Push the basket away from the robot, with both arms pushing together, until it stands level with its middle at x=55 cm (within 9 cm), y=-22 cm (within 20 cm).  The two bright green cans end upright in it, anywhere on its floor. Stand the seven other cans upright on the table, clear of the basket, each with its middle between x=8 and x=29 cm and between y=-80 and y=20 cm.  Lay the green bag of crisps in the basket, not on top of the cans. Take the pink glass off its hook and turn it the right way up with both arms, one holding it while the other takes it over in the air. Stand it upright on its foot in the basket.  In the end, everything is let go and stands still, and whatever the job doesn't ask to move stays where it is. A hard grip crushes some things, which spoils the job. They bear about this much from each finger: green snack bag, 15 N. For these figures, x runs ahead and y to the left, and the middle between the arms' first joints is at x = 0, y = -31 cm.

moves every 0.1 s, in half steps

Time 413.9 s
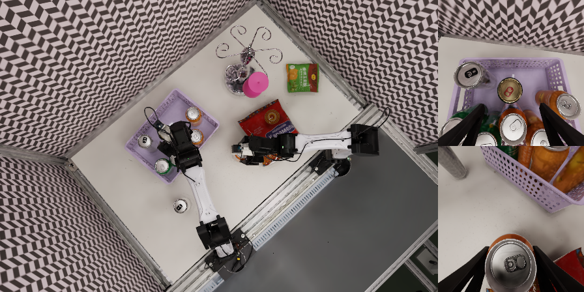C582 R519826290437578496493500600065 L447807306451575544564497576084

R503504497500498500490 L501528496487496499500
R503504497 L502528494487496499500
R503504497 L504526490487496499500
R503504497 L503524487487498499500
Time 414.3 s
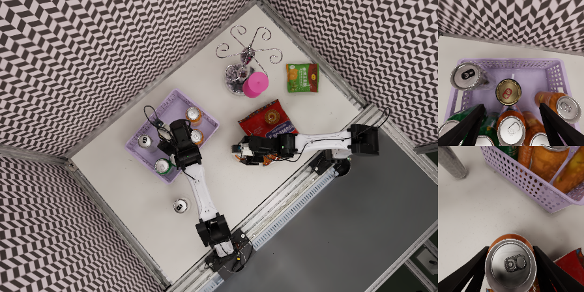C582 R519826290437578496493500600065 L447808308451576543564497577084

R503504497 L505522486487498499500
R503504497 L505522486487498499500
R503504497 L503522484487498499500
R504504498 L502520489489498501500
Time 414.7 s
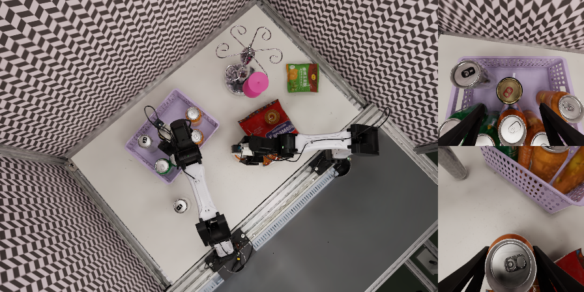C582 R518826290437577496493500600065 L447809307451577541563499577084

R504504498 L502514491492498501500
R504504498 L500508494
R504504498
R504504498
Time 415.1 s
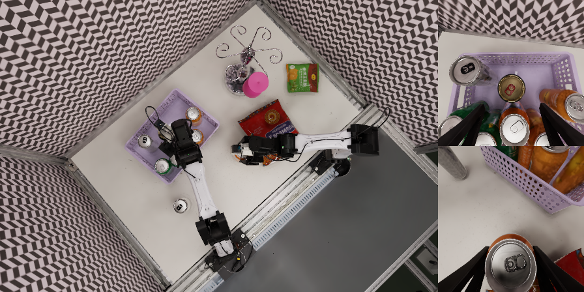C582 R518826290437577496493500600065 L448811306451578538563502578084

R504504498
R504504498
R504504498500500497520 L481512515
R504504498500500497520 L465526528
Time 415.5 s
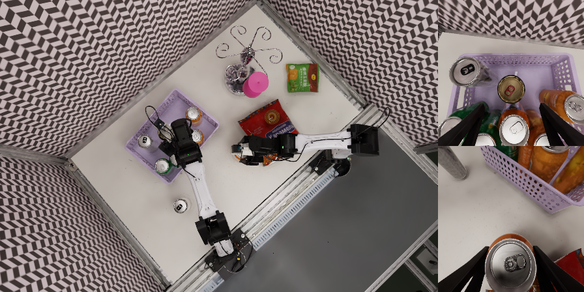C582 R519827290437578496493500600075 L447811307451578538563502578084

R504504498500500497518 L465528528
L470538519
R498494499 L477534514
R498494499 L483528517504504501500
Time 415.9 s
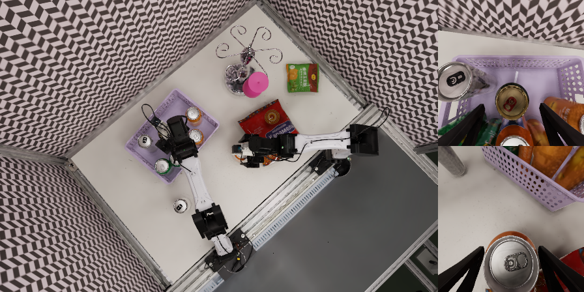C582 R519828290438579496493500600084 L443816309450578537561502579084

R497492500 L488530516504506501500
R497492500 L491536511503506500500
R496492499 L493538505
R494490500 L495538503
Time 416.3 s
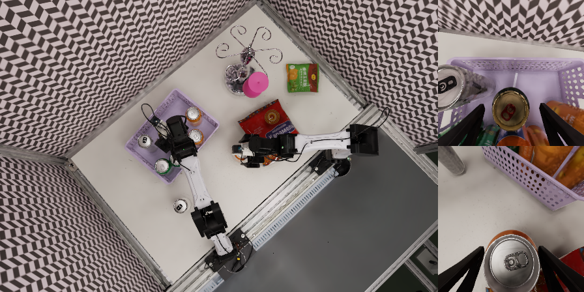C582 R520828290439579496493500600084 L442819311449577538561502579084

R494490500 L496538505
R494490500 L496536505
R494490500 L497538503500506497500
R494492500 L499532502500506497500
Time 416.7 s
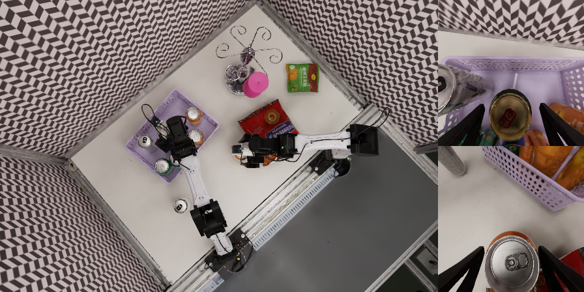C582 R519828290439579496493500600084 L441821311449577538562502579084

R497494500 L499526502500506497500
L500520500500506497500
L500520500498506496500
L501520498497506497500
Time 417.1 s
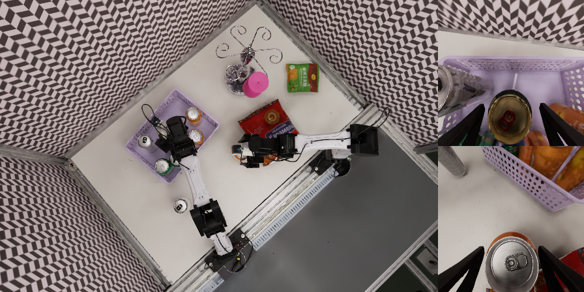C582 R519827290438579496493500600084 L441822312449577539562501579084

L501520498497504497500
L500518497
L500514500
L500506500
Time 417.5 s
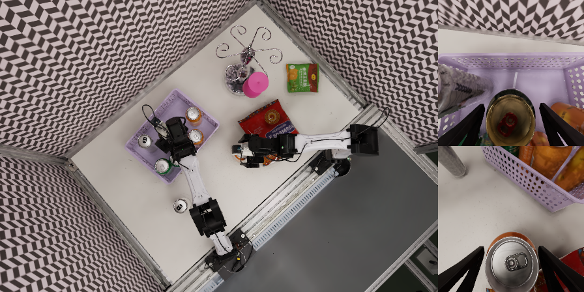C582 R519827290438578496493500600084 L441825311451578538563502578084

hold
hold
R500490500 L500498500500500500460
R502482501 L500498500500500500460
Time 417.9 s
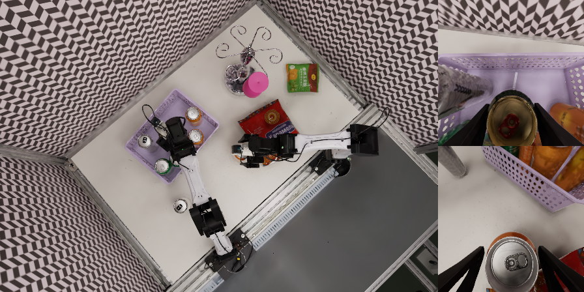C582 R519827290438578496493500600084 L441825311451578538563502578066

R503474500 L500498500500500500460
R504472501 L503498500500500500460
R507476501 L499470507506500502460
R507482501 L495440514513500503490
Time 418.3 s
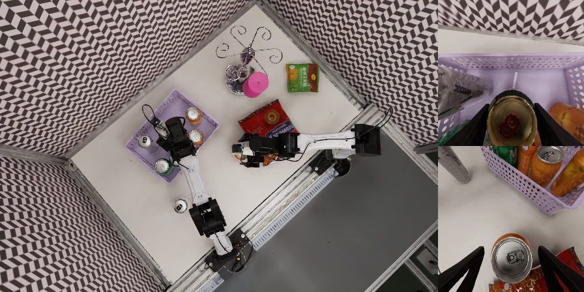C582 R519822290437577496493500600084 L441825311451578539563502577066

R507486501 L493418520517500507490
R507480501 L494390519517500507490
R506474502 L491362519517500507490
R506470502 L491340519519500509490
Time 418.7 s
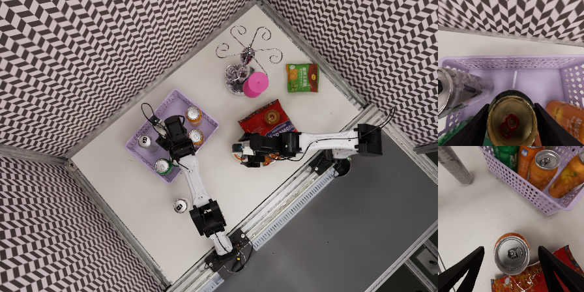C582 R519818290437578496493500600084 L441819312452579539564501577066

R505472504 L491332516519498509490
R505476504 L495342506515498508490
R507486504 L496376499510498506490
R506486505 L498390496509498505490
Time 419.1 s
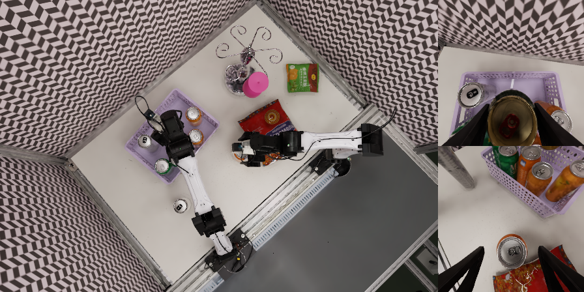C582 R518814290437578496493500600084 L441800314450575543564498577066

R506484505 L500398494506498505490
R503478505 L500386494506498505490
R502482504 L498394496510498506490
R502486504500502500500 L500390482512498508490
